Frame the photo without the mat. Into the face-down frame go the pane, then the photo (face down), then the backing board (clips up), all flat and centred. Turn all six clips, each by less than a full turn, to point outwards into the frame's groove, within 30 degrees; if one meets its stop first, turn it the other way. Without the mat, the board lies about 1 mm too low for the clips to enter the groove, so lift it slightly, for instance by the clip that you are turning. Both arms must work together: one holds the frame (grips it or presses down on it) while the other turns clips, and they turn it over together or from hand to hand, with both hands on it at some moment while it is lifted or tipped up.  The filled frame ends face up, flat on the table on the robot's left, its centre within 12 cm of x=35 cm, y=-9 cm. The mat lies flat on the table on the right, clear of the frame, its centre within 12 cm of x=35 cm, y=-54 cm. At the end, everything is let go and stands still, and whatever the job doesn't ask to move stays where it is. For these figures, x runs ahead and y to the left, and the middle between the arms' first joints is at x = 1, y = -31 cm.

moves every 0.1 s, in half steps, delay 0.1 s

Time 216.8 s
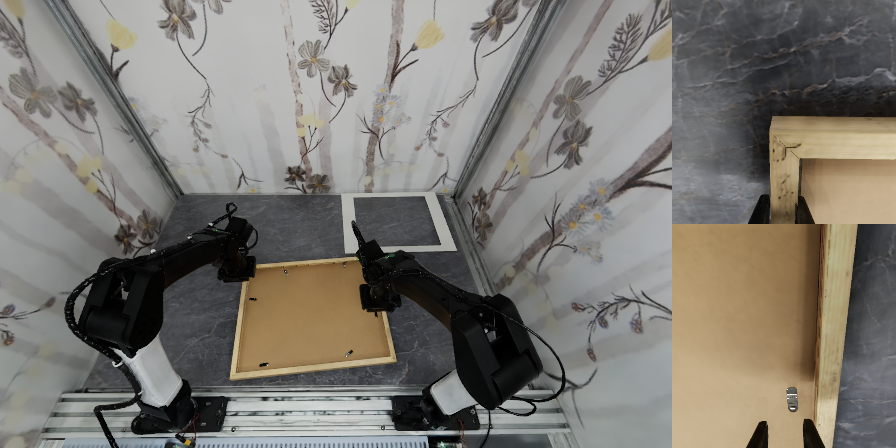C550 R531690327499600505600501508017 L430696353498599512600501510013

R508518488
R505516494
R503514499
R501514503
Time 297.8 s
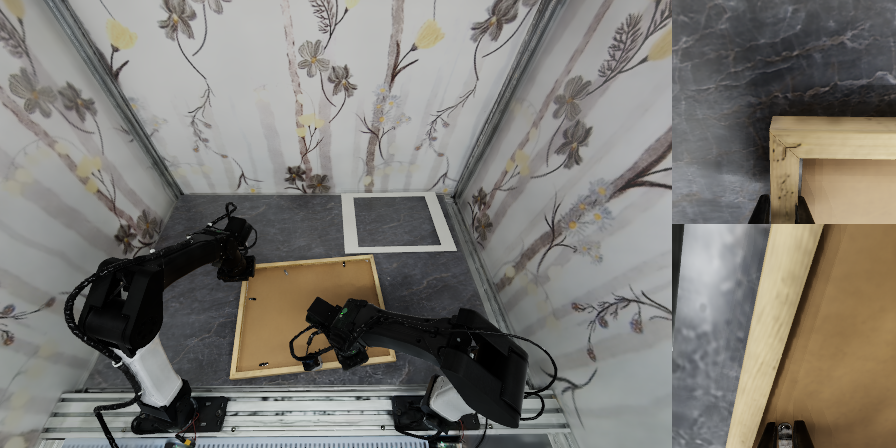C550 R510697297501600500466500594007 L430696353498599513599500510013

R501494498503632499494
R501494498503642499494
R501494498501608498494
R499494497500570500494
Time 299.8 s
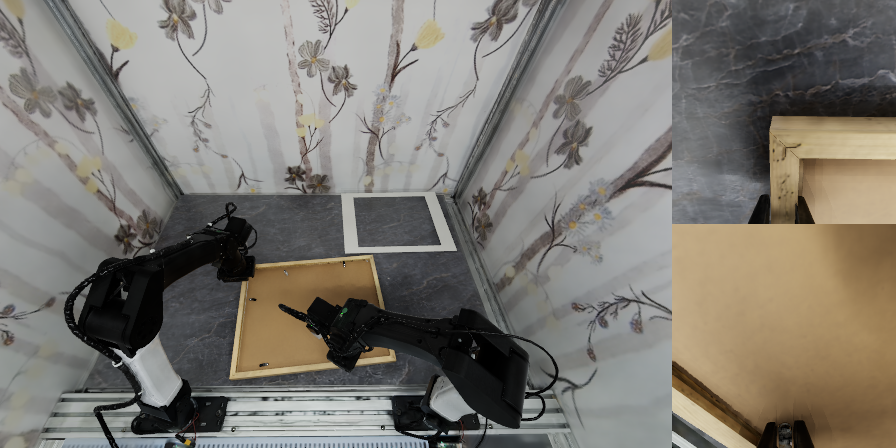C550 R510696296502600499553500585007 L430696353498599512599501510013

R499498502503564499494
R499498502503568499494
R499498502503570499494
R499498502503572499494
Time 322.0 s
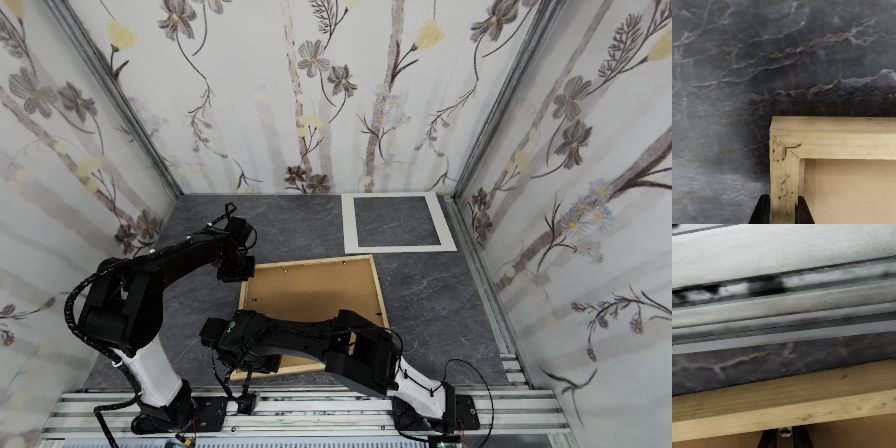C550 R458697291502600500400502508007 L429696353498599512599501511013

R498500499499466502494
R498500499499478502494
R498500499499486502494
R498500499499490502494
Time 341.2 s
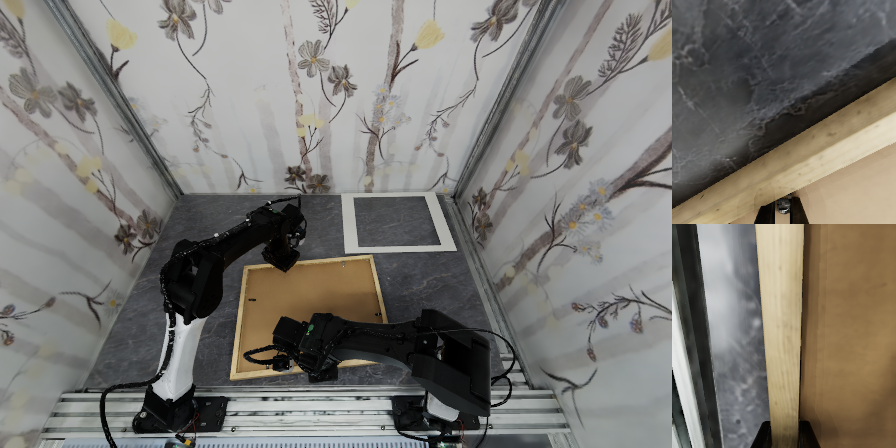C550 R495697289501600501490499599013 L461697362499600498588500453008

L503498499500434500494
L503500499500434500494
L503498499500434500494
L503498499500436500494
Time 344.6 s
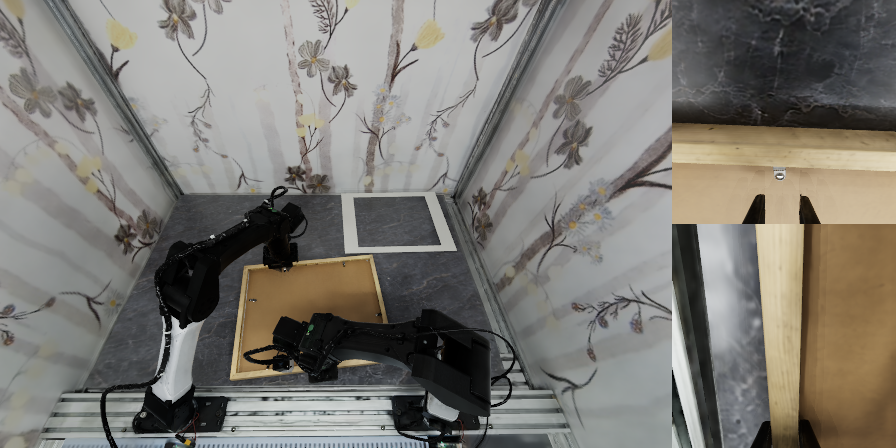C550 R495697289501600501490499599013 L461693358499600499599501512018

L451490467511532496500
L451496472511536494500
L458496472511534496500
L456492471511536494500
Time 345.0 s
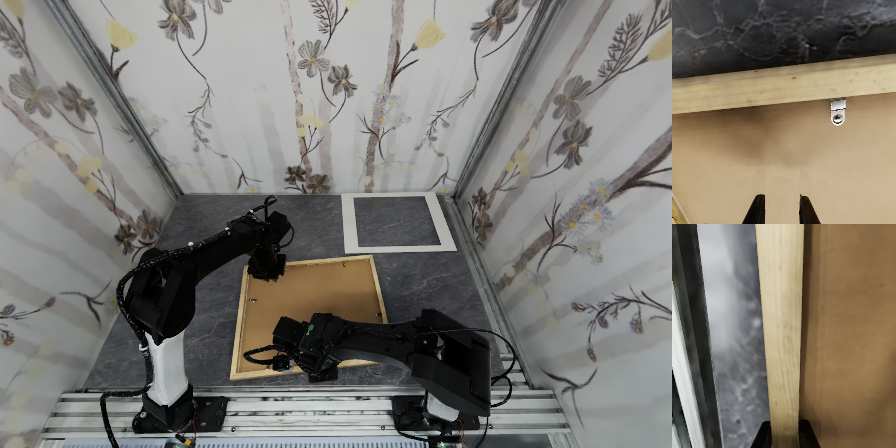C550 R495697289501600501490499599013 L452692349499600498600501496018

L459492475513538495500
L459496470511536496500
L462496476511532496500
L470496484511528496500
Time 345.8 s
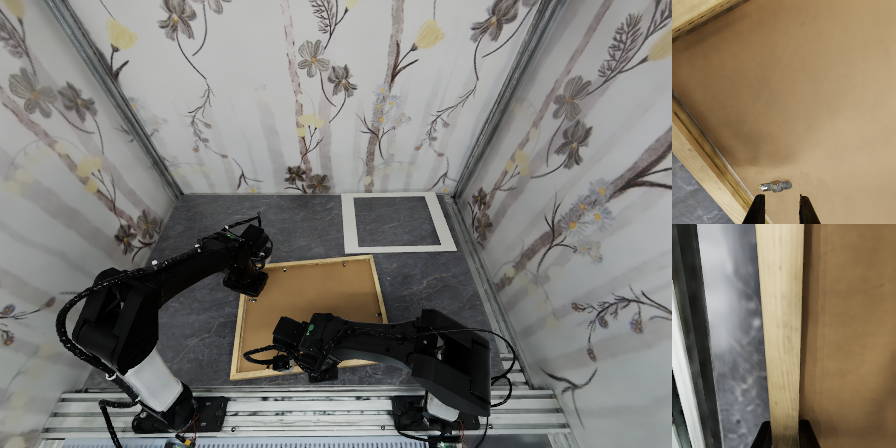C550 R495697289501600501490499599013 L441691338500600501595500468018

L484500497508510497500
L487498501508508497500
L492498503509552500500
L494498508508596501500
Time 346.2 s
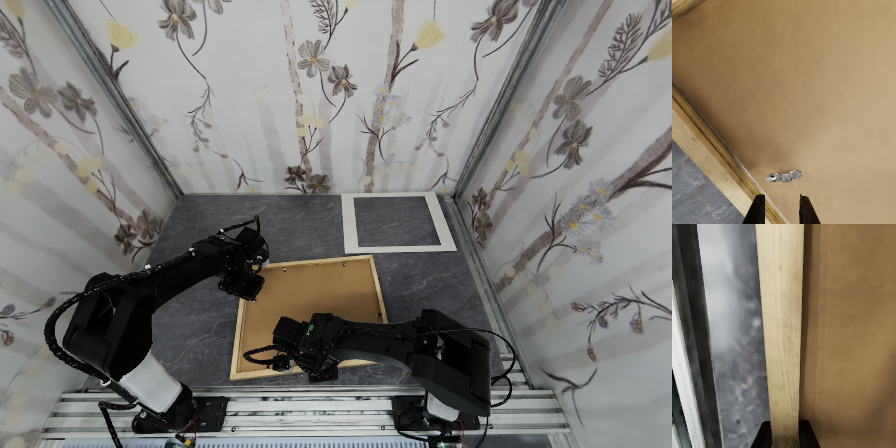C550 R495697289501600501490499599013 L439692336500600501592500461018

L496500509510632502500
L496500509509650504500
L497500507509660504500
L497498507509666504500
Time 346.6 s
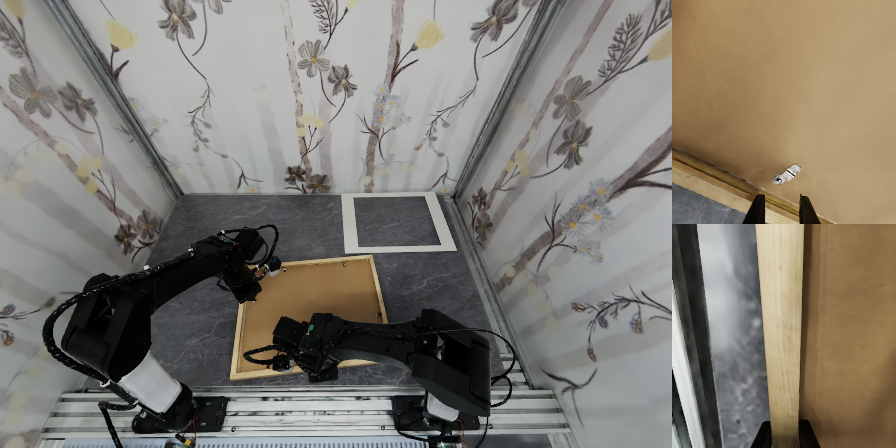C550 R495697289501600501490499599013 L439691336500600502555501416018

L497504507508622501500
L497510507506576501500
L497510507507538499500
L497508507505518498500
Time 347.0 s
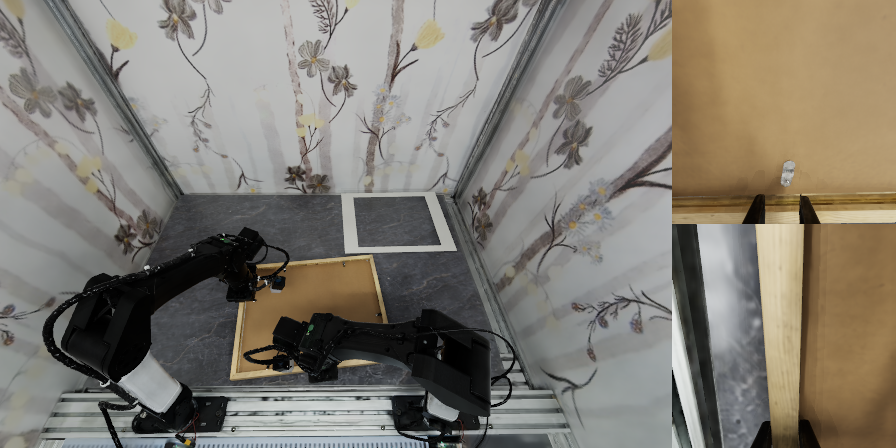C550 R495697289501600501490499599013 L439692336500600502501502400018

L498506505505508498500
L498504505505502498500
L498504505
L498504505
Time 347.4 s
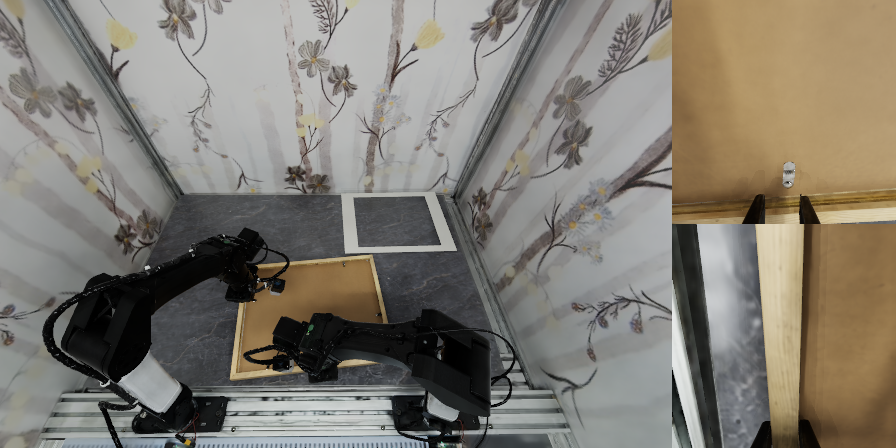C550 R495697289501600501490499599013 L438692336500600503495503400018

L498502505
L499498506
L500496504
L502496501
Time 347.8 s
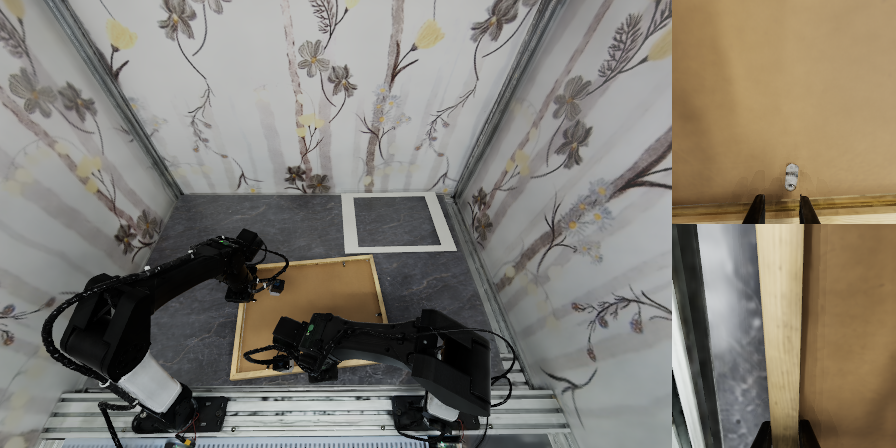C550 R495697289501600501490499599013 L438693337500600504495504400018

L501500498
L501502498
hold
hold
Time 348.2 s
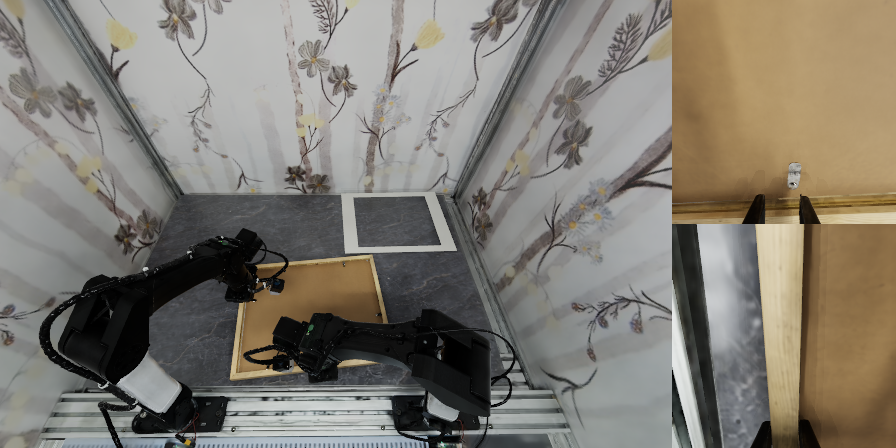C550 R495697289501600501490499599013 L438693337501600505495505400018

hold
L499500497498504499500
L499500497498508499500
L498508495496508500500
L499514493494506499500
L499514493494504499500
L498520490491502500500
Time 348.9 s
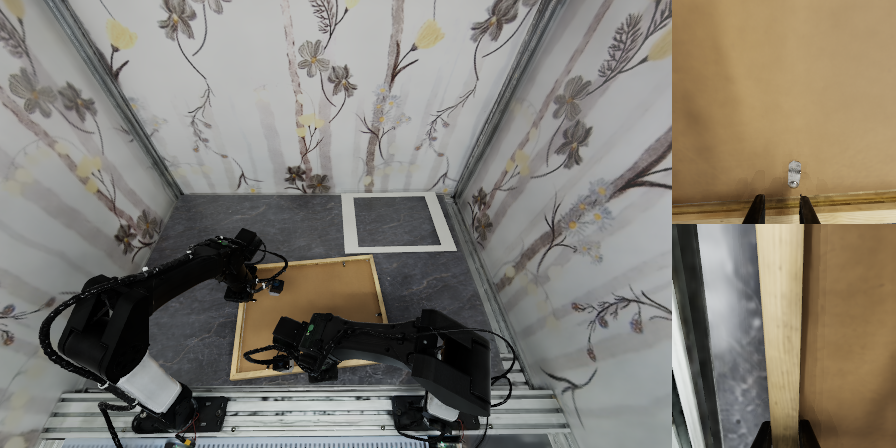C550 R495697289501600501490499599013 L438693337501600505492505400018

L498524490490502502500
L500526491490502502500
L499530488488502503500
L499530488488500503500
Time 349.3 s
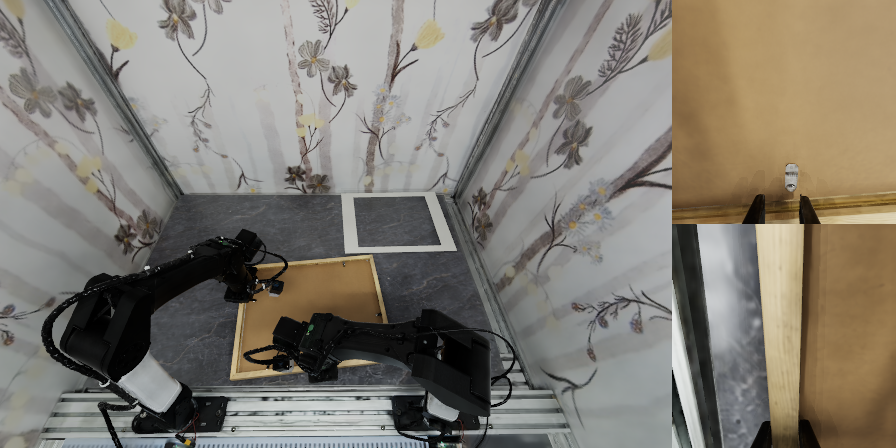C550 R495697289501600501490499599013 L437694337500600504492504400018

L499528488488500501500
L500522491490500502500
L500518491493500501500
L501516494493500501500
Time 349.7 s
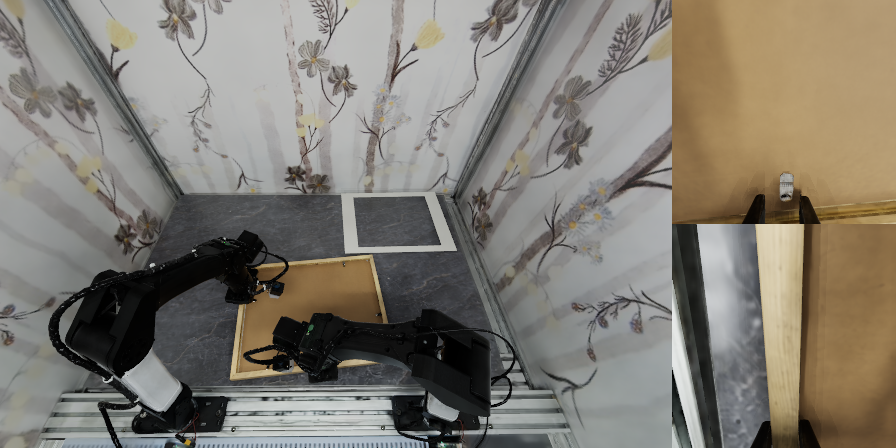C550 R495697289501600501490499599013 L437696336499600501492501400018

L501516494493500501500
L501514494493500501500
L501514494493500501500
L501510494
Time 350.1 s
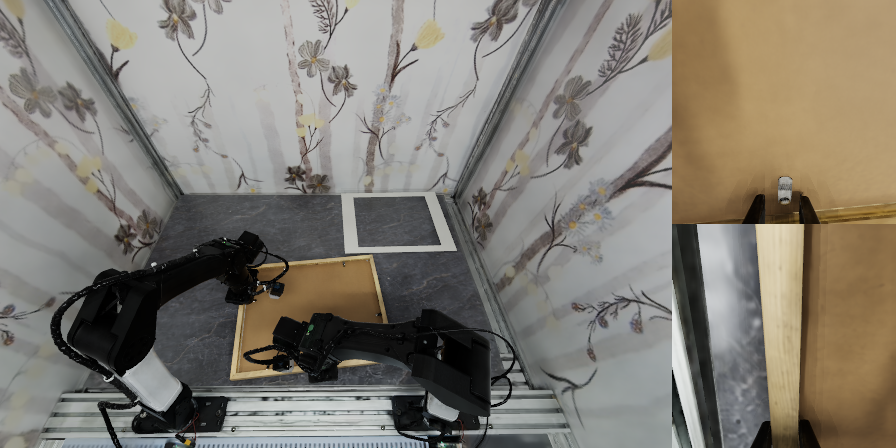C550 R495697289501600501490499599013 L437697336499600500492500400018

L502506496
hold
hold
hold
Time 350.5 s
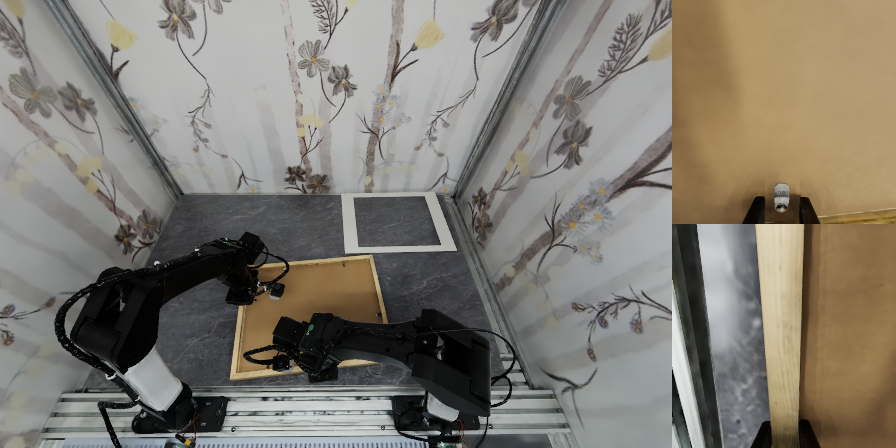C550 R495697289501600501490499599013 L437698335499600499492499400018

hold
hold
hold
hold
hold
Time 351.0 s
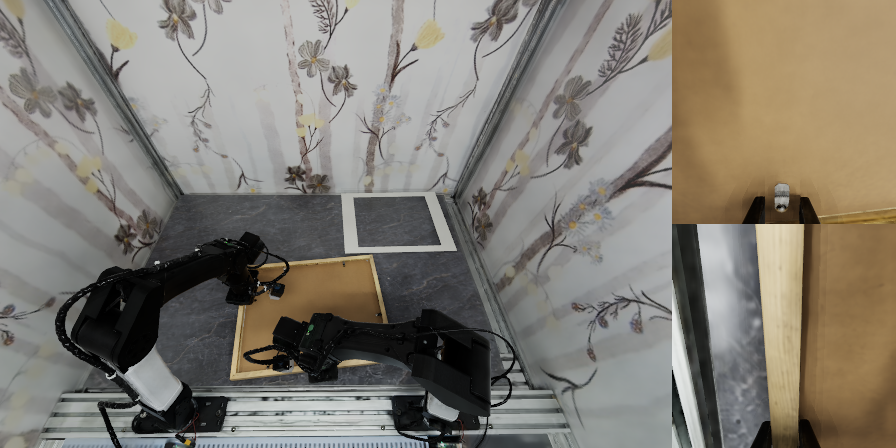C550 R495697289501600501490499599013 L437698335499600499492499400018

hold
L501500498
L500500500
L500500500500500500492
L500500500501500498492
L498500499500500500494
hold
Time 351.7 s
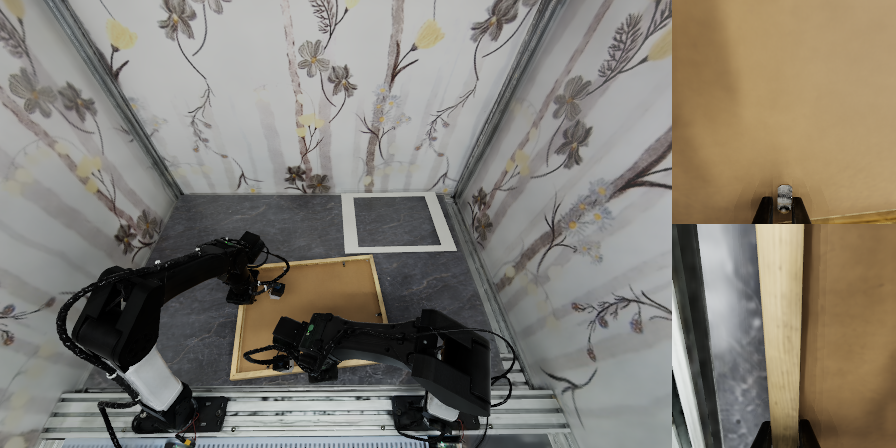C550 R495697289501600501490499599013 L437698336499600499492499400009

hold
hold
hold
L499500497500500500493
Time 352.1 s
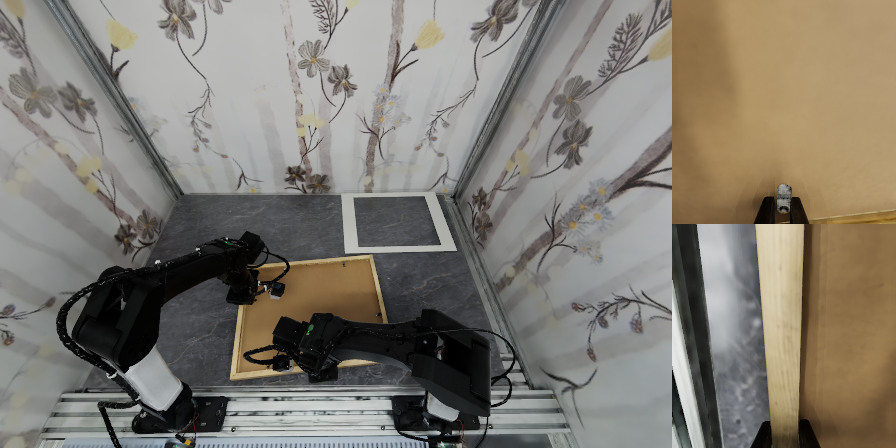C550 R495697289501600501490499599013 L437698336499600499492499400008

L499500497500500500493
L499500497500500500494
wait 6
L499494497
L499490497
L499490497
L499492497
L498492499500490500494
L496492498500480500494
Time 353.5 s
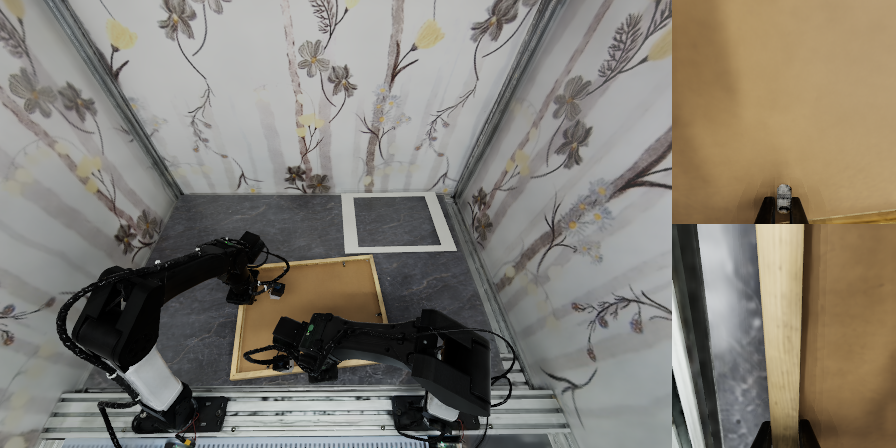C550 R495697289501600501490499599013 L437698336499600499492499400008

L496492498500470500494
L496492498500462500494
L496492498500458500494
L496492498499456502494
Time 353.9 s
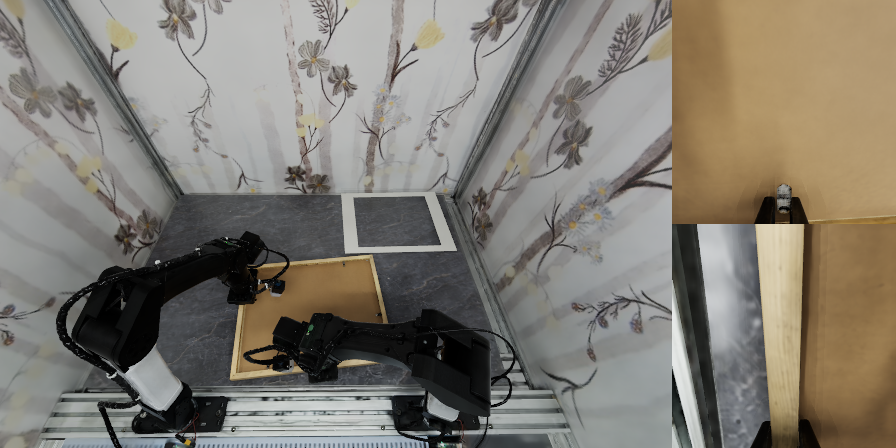C550 R495697289501600501490499599013 L437698336499600499503499400008

L496492498499456502494
L494494499499456502494
L495494498499424502494
L495494498501390503494
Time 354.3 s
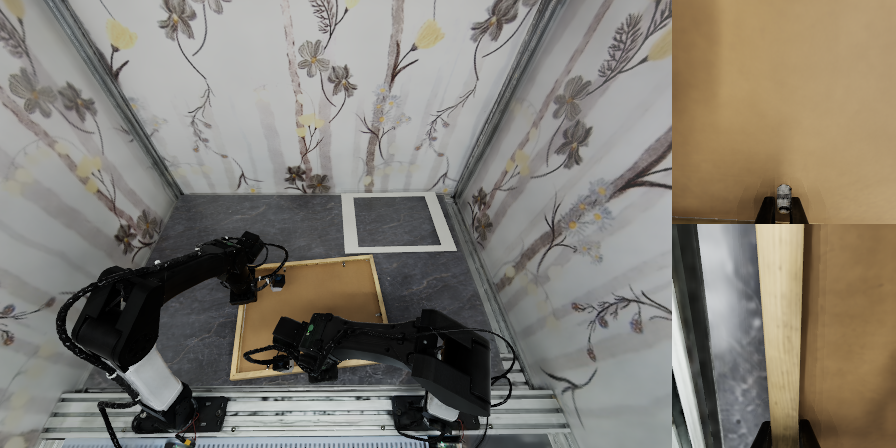C550 R495697289501600501490499599013 L437698336500600499522499402008

L495494498501364503494
L496494498501352503494
L495494498500344504494
L495494496500342504494
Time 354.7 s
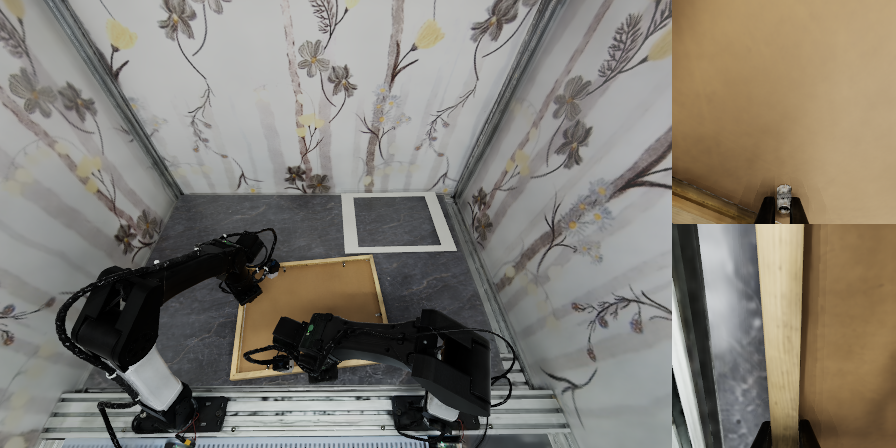C550 R495697289501600501490499599013 L437698336500600499572499431008

L495494496500340504494
L495494496500338504494
L495494496500338504494
L495494496500338504494
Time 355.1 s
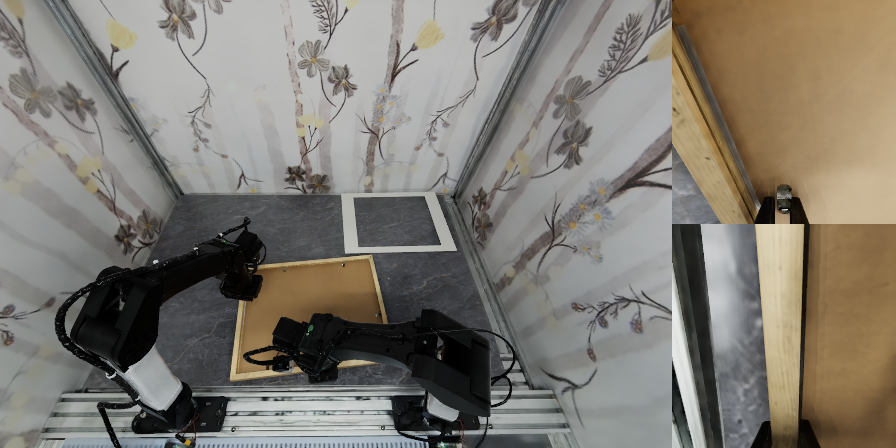C550 R495697289501600501489499599013 L437698337501600499600499498008

L496494494500380504494
L497494497500424504494
L497494497500460504494
L499494497500478504494
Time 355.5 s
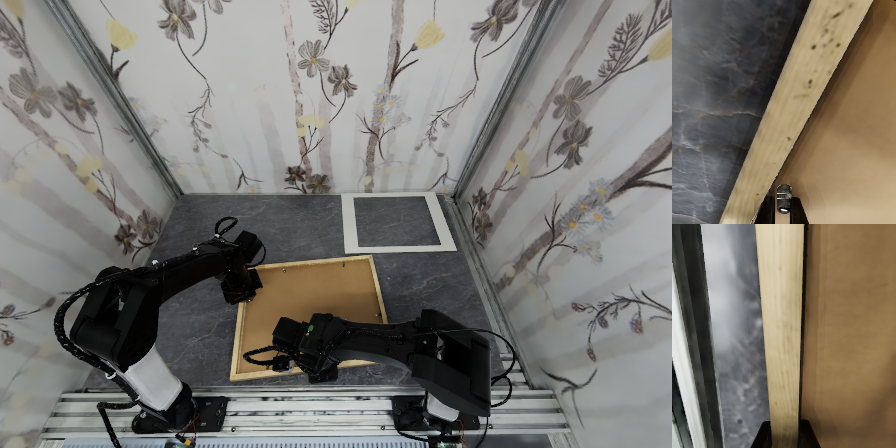C550 R495697289501600501489499599013 L436698336501600498587500550008

L499494497500488504494
L499494497501492503494
L500494496
L500494496
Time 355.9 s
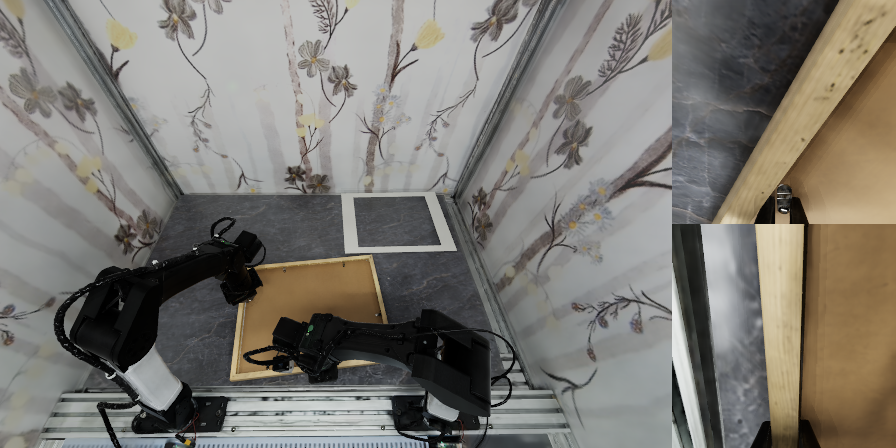C550 R495697289501600501489499599013 L436698336501600498582501557008

L499494497
L499494497
L501496498
hold
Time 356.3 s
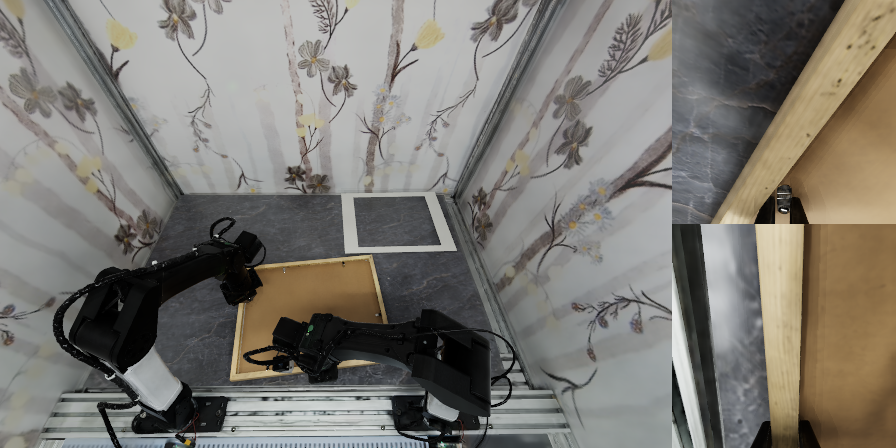C550 R495697289501600501489499599013 L436697336500600498582501557008

hold
hold
L500498500499482502494
L499498502499462502494
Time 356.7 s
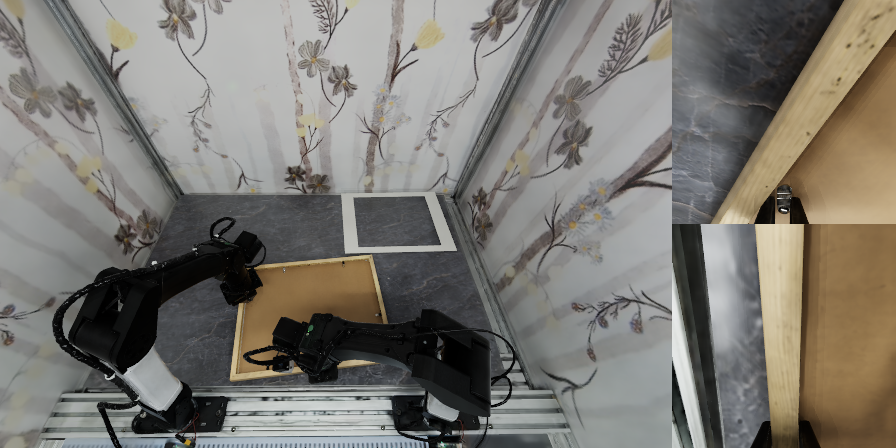C550 R495697289501600501489499599013 L436697336500600498582501558008

L500498500499444502494
L499498502501432503494
L499498502501428503494
L499498502501424503494
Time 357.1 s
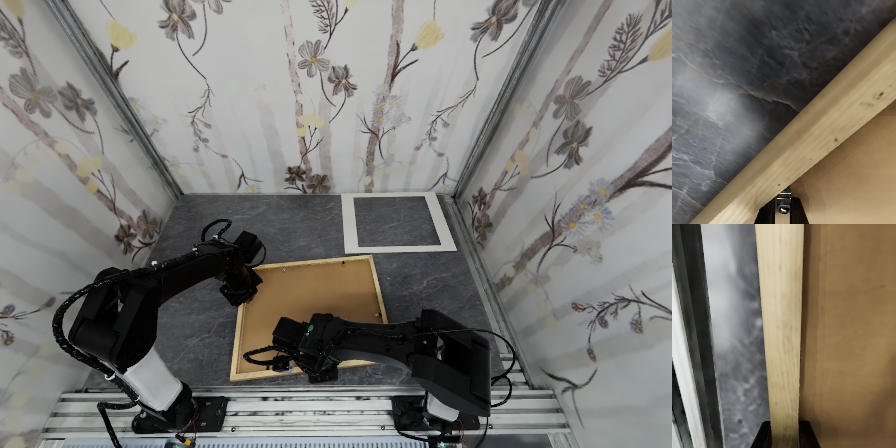C550 R495697289501600501489499599013 L436697336500600498566502575008

L501498503500424500494
L501498503500422500494
L501498503500422500494
L501498503502422501494
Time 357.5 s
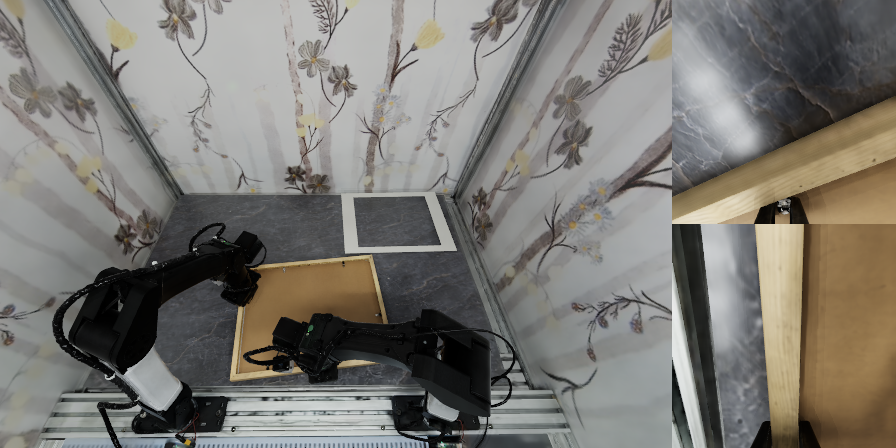C550 R495697289501600501489499599013 L436697336499600498537502593008

L501498503500420500494
L501498503502420501494
L501498503500440500494
L501498503500460500494
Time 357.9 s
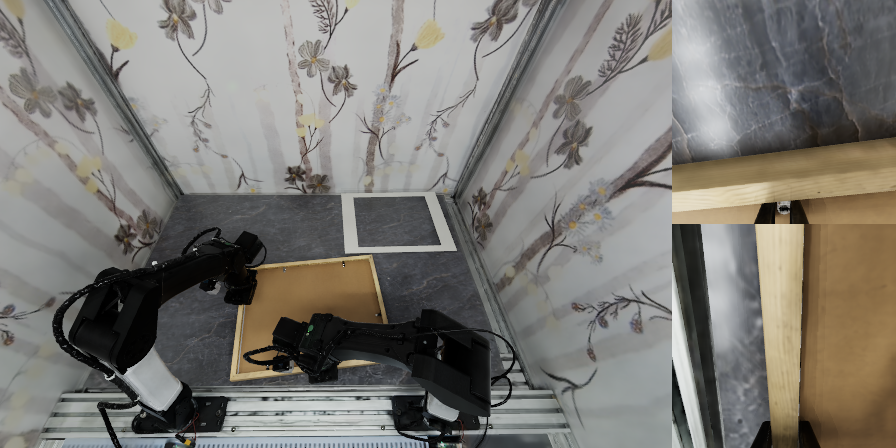C550 R495697289501600501489499599013 L436697336499600498503502600008

L501498503500476500494
L501498503500486500494
L501500503500490500494
L501500503501494498494
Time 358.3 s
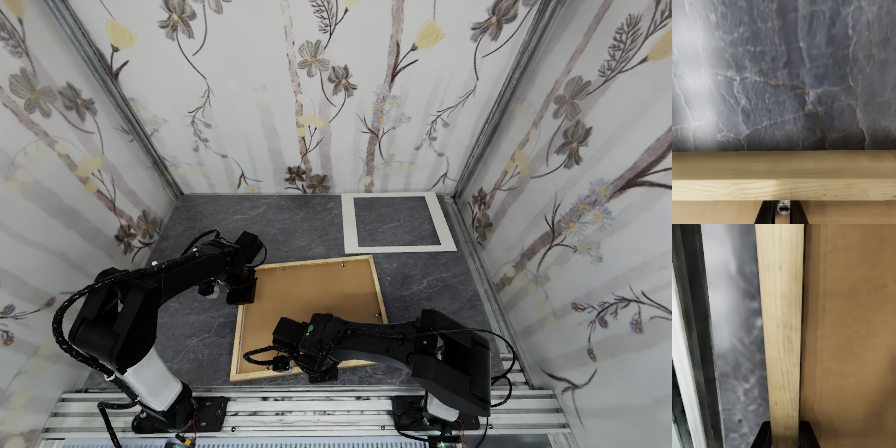C550 R495697289501600501489499599013 L436697336499600498492502600008

hold
hold
hold
hold
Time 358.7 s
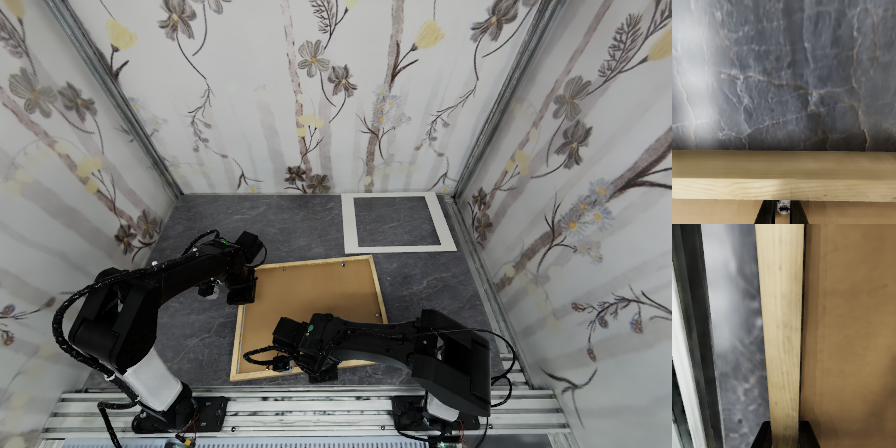C550 R495697289501600501489499599013 L436697336499600498490502599008

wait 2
L501498503498500499514
L501498503498500499510
L501498503500500500508
L498500510
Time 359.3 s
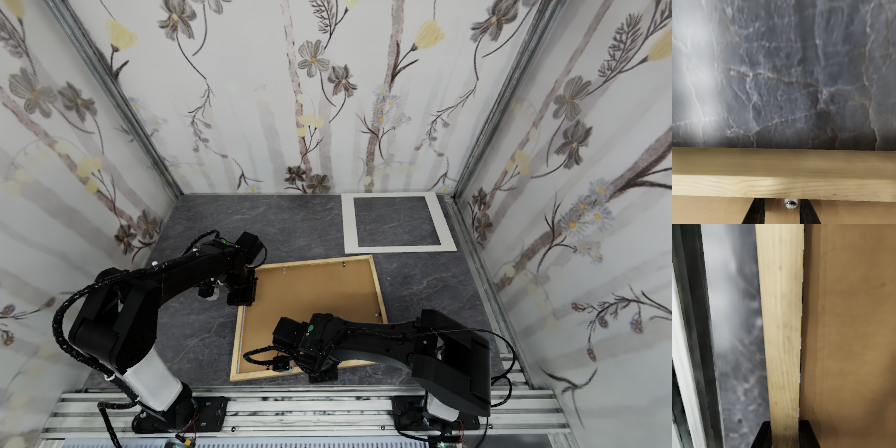C550 R495697289501600501489499599012 L437697335500600497490503599018

L501486513507500499500
L503474517512500497500
L506460520518500495500
L507452523520500494500
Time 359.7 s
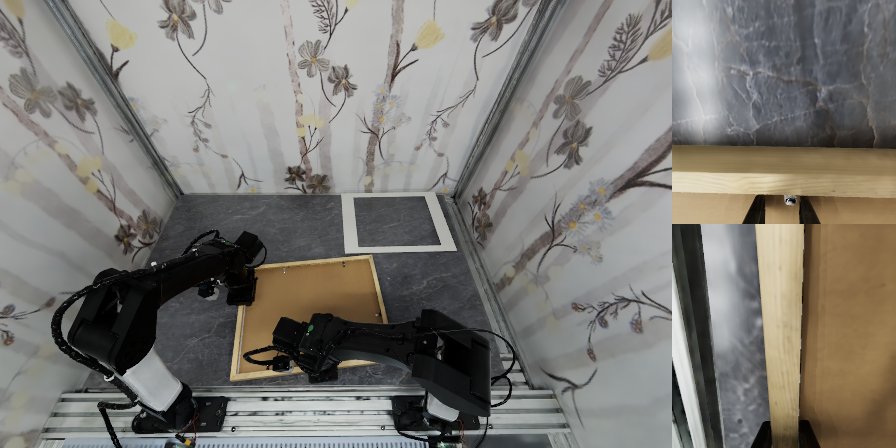C550 R495697289501600501489499599013 L437696335500600498490502599018

L491436520521502488500
L476426515519504482500
L477440512515506482500
R499496502 L472438509515508481510
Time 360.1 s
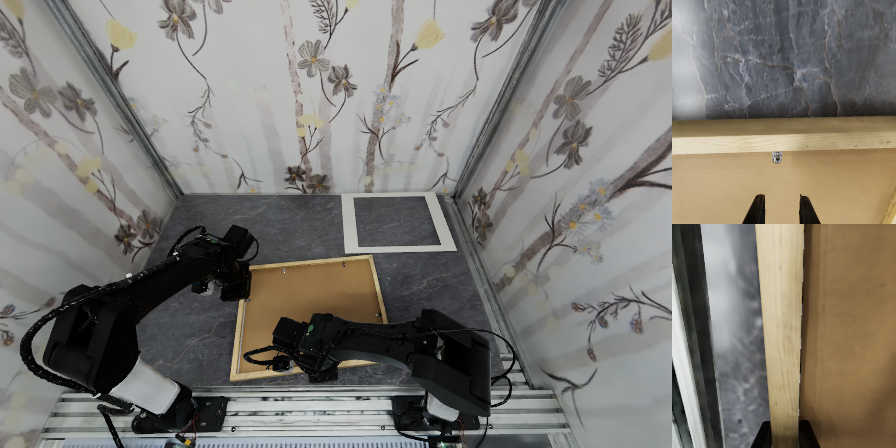C550 R495697289501600501489499599013 L435686337506600507488493599018

R497492501 L473436507514514478510
R497492501 L481448507513514482506
R495480502498502504490 L478436510516516479507
R493468501 L478430510520520476507
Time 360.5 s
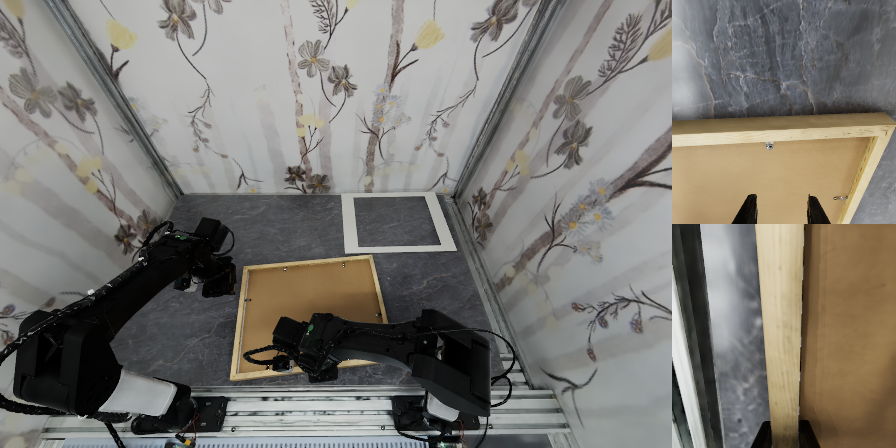C550 R495696289501600501490499599012 L429678337514598512488489599028

R493470501 L487442509516518479500
R488456501499504506490 L482436511521518477507
R486442502498506510490 L484432510522520475507
R475412506494514517490 L482424511526522472500
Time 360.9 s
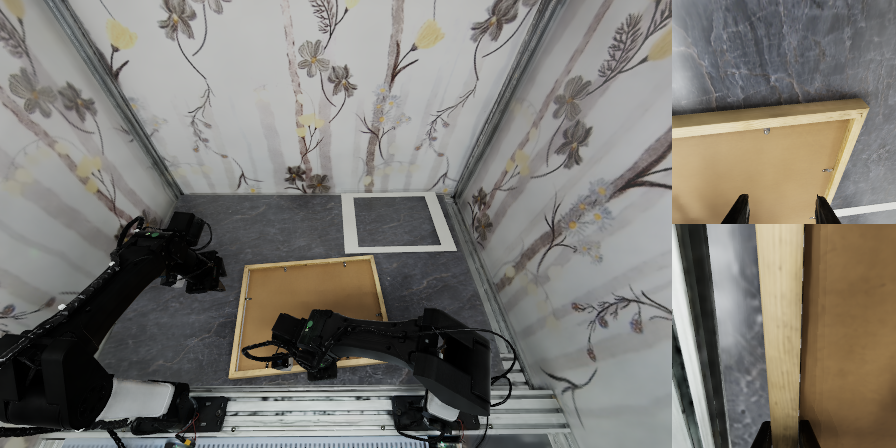C550 R494695289501600499491502600013 L425670337523596517490485598036

R465388510493518525490 L480414515529522469500
R457376513495522531490 L490422513530526472500
R451372517498520534490 L497434512527526475500
R450374519500516535490 L502442510525524478500
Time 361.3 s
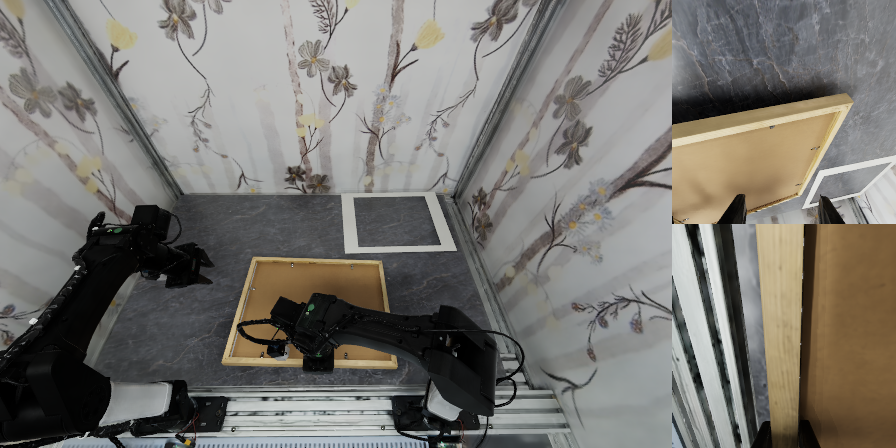C550 R492683289496599488503512599013 L419659337537590524493477597040

R453376522501516536490 L503444512525522478500
R456376524501514536490 L502444514527522479500
R459378523504514535490 L502446516527520479500
R461374524503514537490 L503446517527520479500
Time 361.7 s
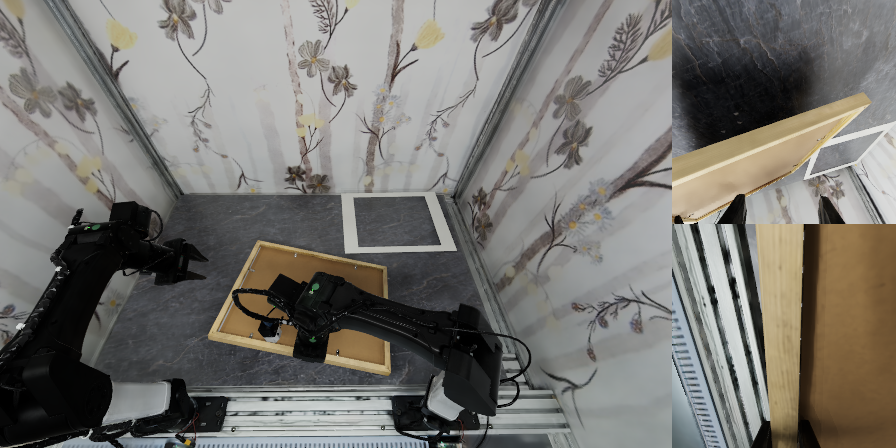C550 R486669291484597482514521597013 L418652337547584528497470595040

R458372525504514539490 L503448517527520479500
R461376524504512539490 L505454518527520479500
R463374525504512539490 L505456518527520479500
R463374525503510541490 L509456519527520479500
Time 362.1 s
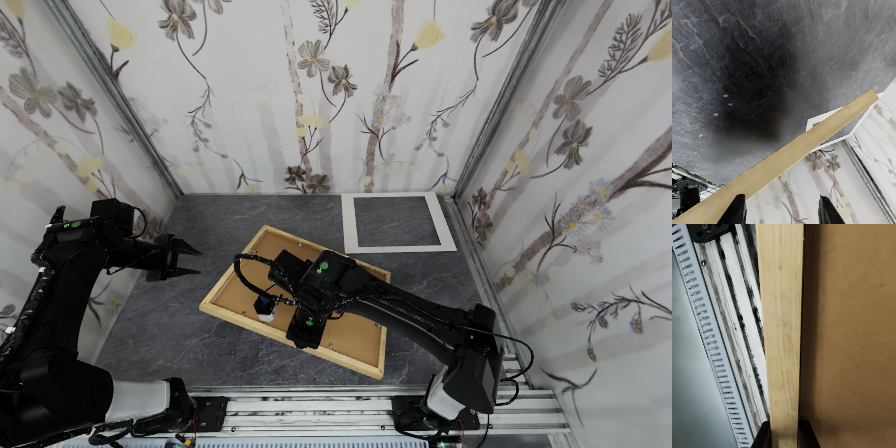C550 R482656294472593478523529593013 L418645338556577532499462593040

R463378523504510539490 L508456521526520481500
R463380525502510540490 L511454520529520480500
R463380525499510541490 L512454521531520479500
R465396524501508538490 L511460518528518482500
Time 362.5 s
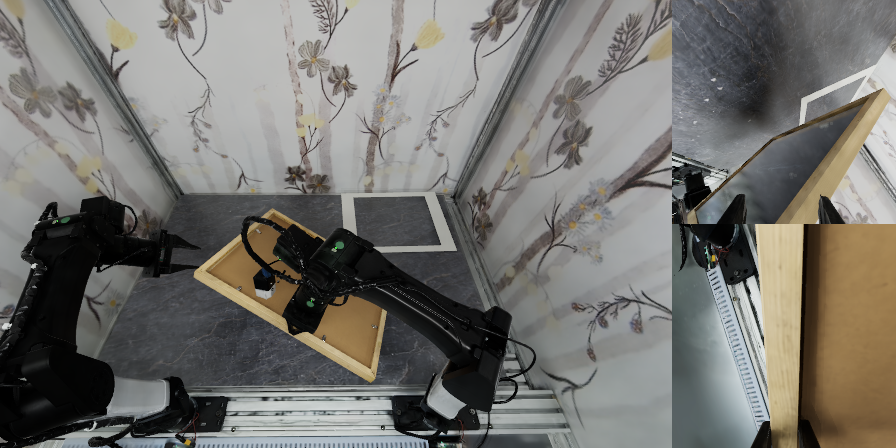C550 R480642297459588477530537588013 L418640338564569533502455589040

R464396526500508539490 L514456522531520481500
R466392526499508541490 L516454523531520479500
R466400522502504540490 L512460521528518482500
R467392525503506543490 L517460521531518481500
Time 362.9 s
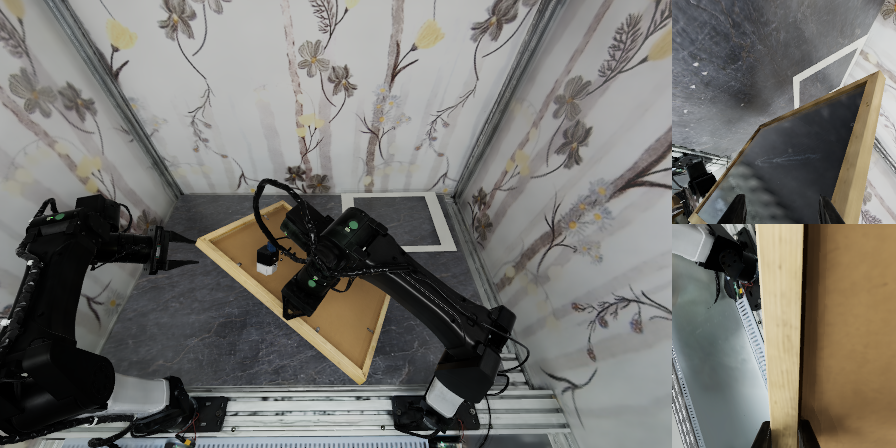C550 R478631300448581475536548580013 L420635339571561534505447585040

R467384525502506545490 L520456520533518480500
R469394521503504543490 L519462522530516483500
R471390526501506547490 L522458523532518482500
R475388526498506549490 L529456524536520479500
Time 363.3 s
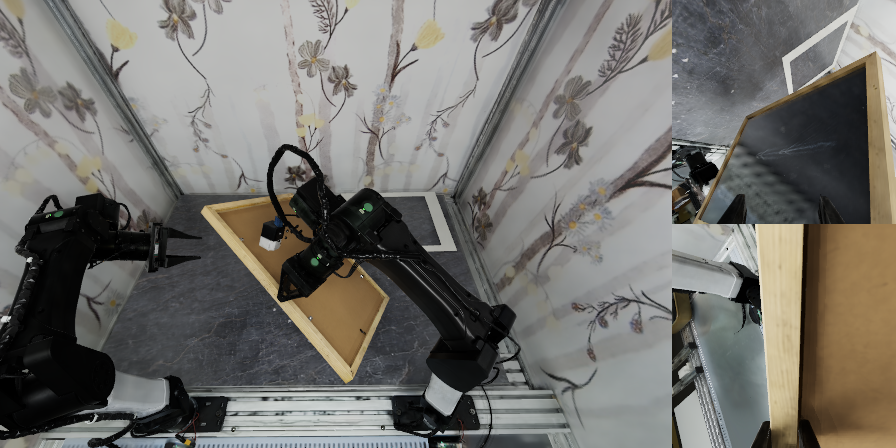C550 R476620305437574475539558571013 L423631340577554534506440580040

R477384531494510552490 L535452525538522478500
R478386534494510557490 L544450524541524477500
R481390533494510557490 L549450527543524478500
R481386533497510560490 L550450529546524477500
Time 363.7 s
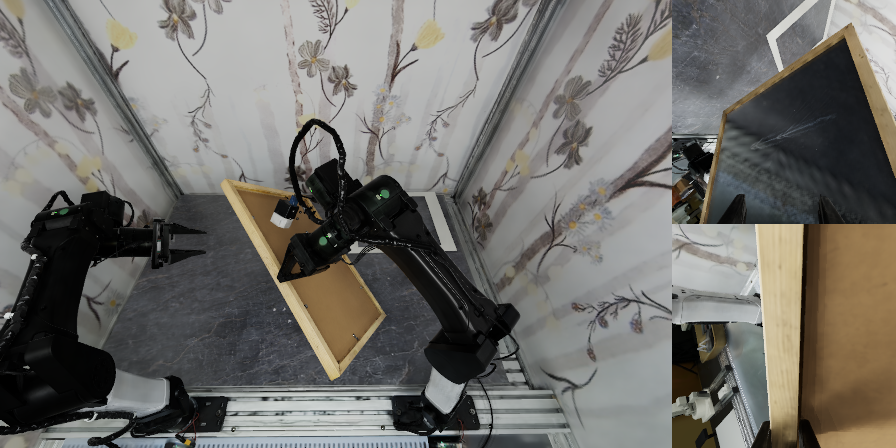C550 R477613310428564475542570558013 L427627341583545533507433574040

R486388531498510563490 L553452528547524478500
R494384528500510564490 L554454526546522477500
R501386522502510564490 L558458522543522478500
R504388521505508566490 L562452519545522479500
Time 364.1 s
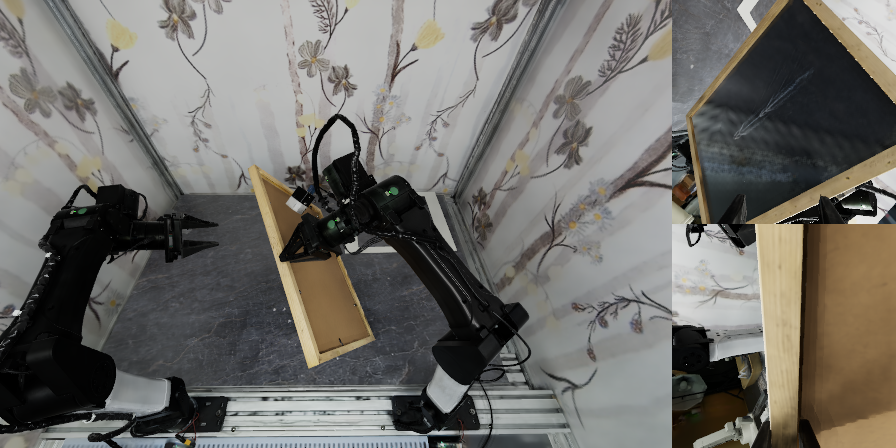C550 R477610320416549478541585533013 L436622343590532529509421561040

R506400520508508565490 L566450519548524480500
R508406521509508563490 L566450519549524478500
R510416522510508561490 L568452520548524480500
R513420524510506560490 L568450520550524481500
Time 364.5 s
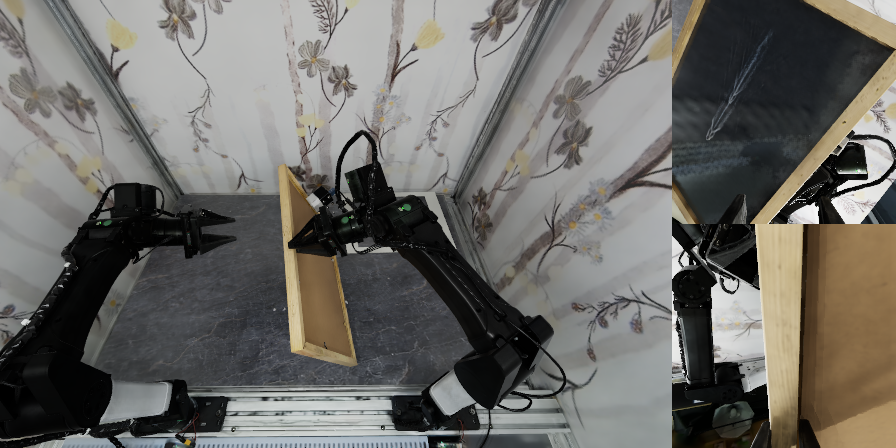C550 R480612328407534487533594510012 L446620345595522524507414550040

R515426520512506556490 L571446517554526483500
R519432517513506554490 L575446514556526483500
R517432510518504548490 L577450510555526485500
R518444504513502539490 L572460511552522486500
